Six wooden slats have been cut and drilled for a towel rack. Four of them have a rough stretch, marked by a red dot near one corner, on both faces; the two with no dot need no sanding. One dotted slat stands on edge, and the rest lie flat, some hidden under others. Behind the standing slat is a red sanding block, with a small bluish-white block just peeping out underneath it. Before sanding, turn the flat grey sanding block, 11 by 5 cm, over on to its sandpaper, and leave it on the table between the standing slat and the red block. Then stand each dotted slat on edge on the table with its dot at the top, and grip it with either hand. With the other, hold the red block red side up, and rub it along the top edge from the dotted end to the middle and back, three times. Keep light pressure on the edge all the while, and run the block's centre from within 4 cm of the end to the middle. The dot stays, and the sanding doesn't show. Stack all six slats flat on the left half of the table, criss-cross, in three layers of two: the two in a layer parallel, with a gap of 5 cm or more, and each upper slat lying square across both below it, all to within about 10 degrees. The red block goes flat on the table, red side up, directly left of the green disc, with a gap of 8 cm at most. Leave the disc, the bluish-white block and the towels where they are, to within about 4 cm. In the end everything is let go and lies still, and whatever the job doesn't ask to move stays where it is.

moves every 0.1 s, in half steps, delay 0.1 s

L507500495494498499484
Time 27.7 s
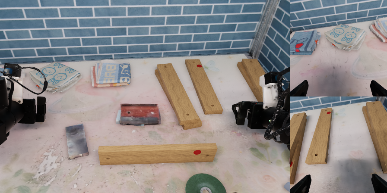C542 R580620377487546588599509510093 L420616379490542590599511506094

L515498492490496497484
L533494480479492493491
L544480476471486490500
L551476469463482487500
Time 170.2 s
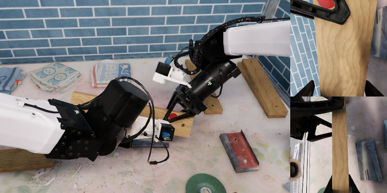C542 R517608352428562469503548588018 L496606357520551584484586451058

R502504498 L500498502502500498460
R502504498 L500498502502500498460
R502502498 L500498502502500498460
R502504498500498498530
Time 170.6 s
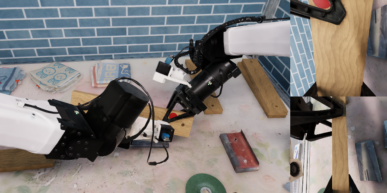C542 R517608353428562469503548588018 L496606357520551584483586452058

R503504496500498498530
R503502496500498498525
R504502499 L503488505
R504504499 L503486505
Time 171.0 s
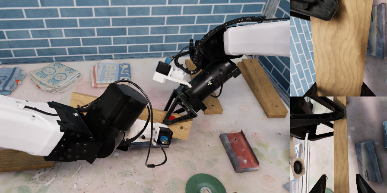C542 R517608353428562469502547588047 L495607357520552583482585451058

R502504498 L503486505
R502504498 L503488505
R502504500 L503488505
R512496504 L483486504
R519490509 L464486501
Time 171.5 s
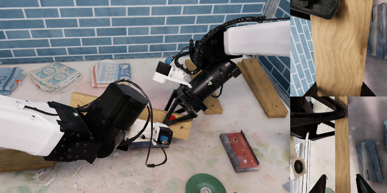C542 R517608352428561468502548588047 L495607357520552583483585451058

R532476517500502498540 L437484503
R543468526501502496540 L419482501500498498490
R545470524499502496521 L427480504
R544482528497508492500 L427486502497494492490
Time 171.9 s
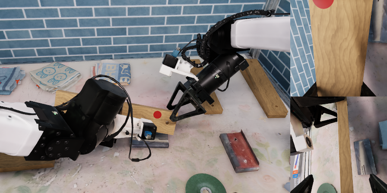C542 R521603355427561470503546589087 L484605359517551584485586451058

R546498533496512487500 L426498496491488489490
R533510525494510487500 L449506491489492492490
R529518536496518483500 L449512487484484488490
R526526546495524481500 L446520482480476481490
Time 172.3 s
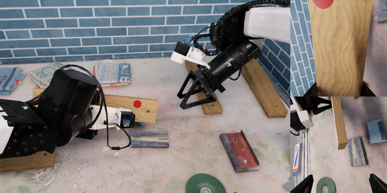C542 R526598360426563476508544589087 L473603361513551585493586450058

R530530563495534479500 L430524480477466475490
R534530577499538478500 L420524481476460472490
R533530583503540478500 L418526478474458472490
R532528585503540476500 L418528476472458472490
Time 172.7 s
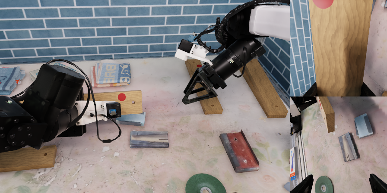C542 R530600366429568484523544587087 L462604361504556583511582444058

R532528585503542476500 L421528475472458472490
R534528590505542477500 L425522475474458470490
R536530590505544478500 L427516476474458468490
R536530592505544478500 L430510478476458468490
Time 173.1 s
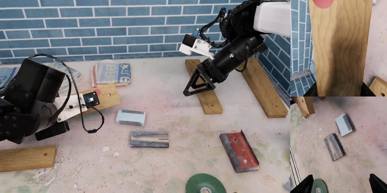C542 R534601374434575497542540581087 L448608359493565575534573441058

R535530594505544478500 L432504480476458468490
R535530596505544478500 L434502483478460469490
R537532596505544478500 L436504481478460467490
R539532594505546477500 L436506479476460466490
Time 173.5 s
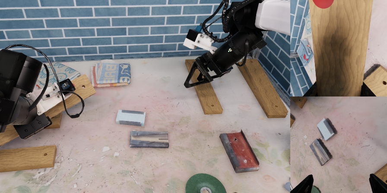C542 R538602384441580510559534573087 L434609359485573566558561446058

R541532595505546477500 L439508477476462468490
R541530597507546477500 L441510478474462468490
R541530597507546479500 L443516478472462468490
R541530597509546479500 L443520476472462466490
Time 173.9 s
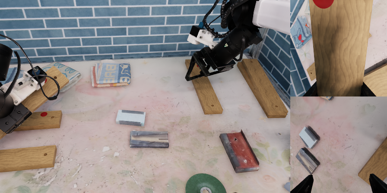C542 R542604394453586522576526560087 L419609358480581555579546460058

R543530595509546479500 L445522474472462466490
R543528595509546479500 L447522474472462466490
R543526597509546479500 L449526475473464464490
R543526597509548477500 L451528475473464464490
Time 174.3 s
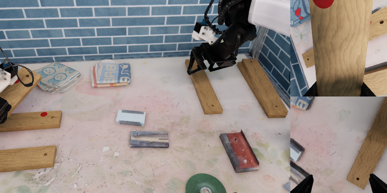C542 R546605403464588530586519547087 L407611357480587544590534474058

R542526593509548477500 L451528473473462464490
R544528589509548477500 L453528473473462462490
R545530583507546479500 L455528474473462462490
R540534574505544480500 L461526472475464462490
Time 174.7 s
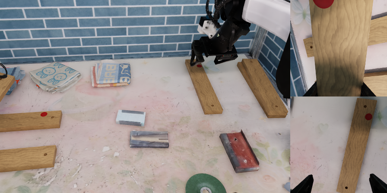C542 R552606416480589540596508528087 L392615356483594531598519495058

R530534557504534484500 L484522471478474469490
R525542540502528486500 L502528472482482471490
R518548531502522488500 L514532474484488473490
R514548532503518490500 L514536476484490473490
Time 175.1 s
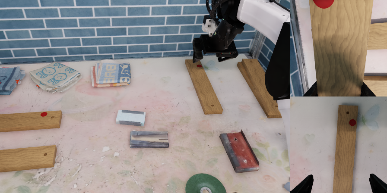C542 R555609421490590542599504517087 L385618355487596524599511507058

R507546533505516491500 L511532477485490478490
R505540535507512493500 L515522480487492480490
R501538535507510493500 L521518483490496482490
R500540530507508495500 L524518485490498482490
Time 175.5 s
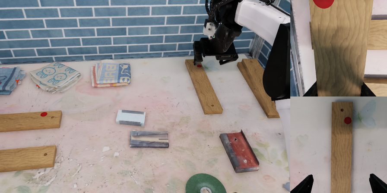C542 R556611421493591541599502513087 L383622354490597521599508511058

R500542530507508495500 L524522485492498485490
R500542528507508495500 L525528483490498484490
R500544526507508495500 L525528483490498484490
R501540524505506495500 L527526478490500484490
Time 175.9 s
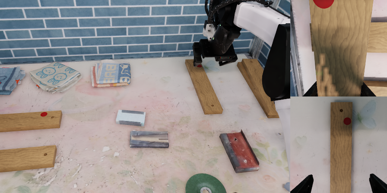C542 R557613422493591542599502512087 L382623355490597521599508512058

R499534524507506495500 L528524476488500484490
R498528526507506495500 L530520474488500484490
R498528526507506495500 L530520472488500484490
R499526524507506495500 L530520472488500484490
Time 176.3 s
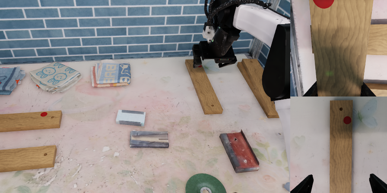C542 R557614422493591542599502512087 L382624356489597522599508513058

R499526524507506495500 L530520472488500484490
R499526520505506497500 L528520472488500484490
R500522514 L524516475490500486490
R503512508 L517510480491500491490
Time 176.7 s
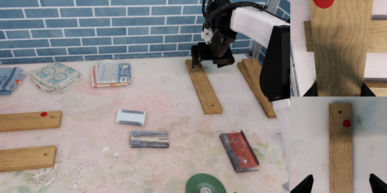C542 R556617424495590544599500511087 L384625354493598520599504512058

R503502505 L510504487495500495490
R502494502 L505500495
R500494500
R500496498
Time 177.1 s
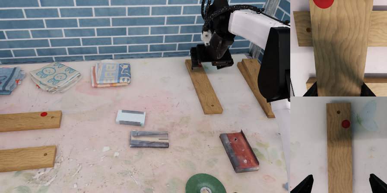C542 R556618425497590544600499509087 L386626352497599517599501512058

R500496498
R500496498
R500496498
R500496498
R500496498
R500496498
R500508500 L499506506
R500518500 L501512510
R500540502 L500522512502500500490
R499548504 L500530514
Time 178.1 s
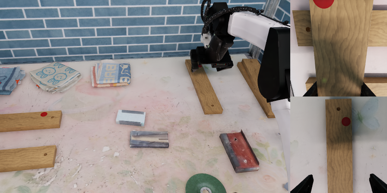C542 R556621424497590543600499509087 L386627352497599516599501513058

R499546510 L498530512
R498536514506500501500 L498526512
R498526518508500501500 L498520512
R498528516506500501500 L498516512
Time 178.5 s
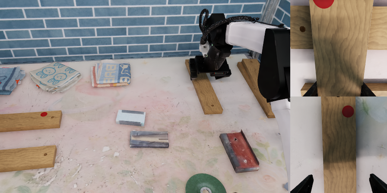C542 R557628424497591542600499509087 L386631352497599516599501514058

R499528510 L498512512
R499528508 L499510510
R499532506 L499510508
R499536504 L501510508
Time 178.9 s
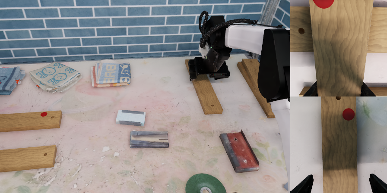C542 R556630425496590544600499509087 L386633353497599516599501514058

R499536504 L501510506
R499534504 L501508506
R500528502 L499506506502500502526
R500522502 L499506504502500500526
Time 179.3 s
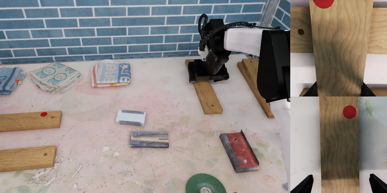C542 R556632425496589545600499509087 L386633353497599517599501514059

R500520502 L497506504502500500524
R500518502 L500506498
R500518502 L501508494
R500516500 L503508492
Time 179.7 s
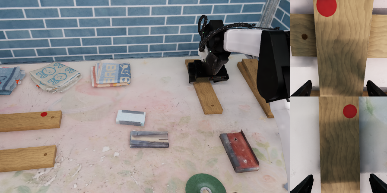C542 R556633425496589544600499509087 L385633354495598519599502514083

R500510500 L503508490
L505508491
L505508491
L505508493
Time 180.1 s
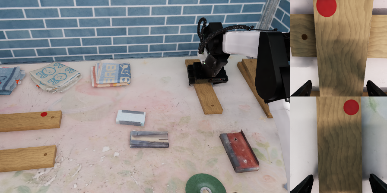C542 R556635425497590544600499509087 L385633354496598519599502514083

L503506494
L503504494
L501504496
L503504496
L503502496
hold
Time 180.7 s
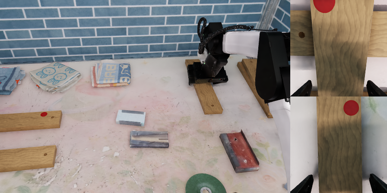C542 R556635425497590544600499509087 L385634354496598518599501514083

hold
hold
hold
hold
hold
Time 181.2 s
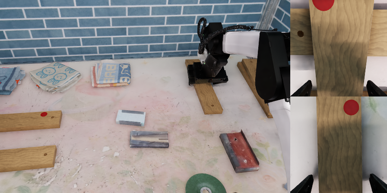C542 R556635425497590544600499509087 L385634353496598518599501514083

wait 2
R500498500500500500460 L500482502
R500498500500500500460 L500464502
R500498500500500500460 L510438499503504506500
R500498500500500500460 L520410505509506511500
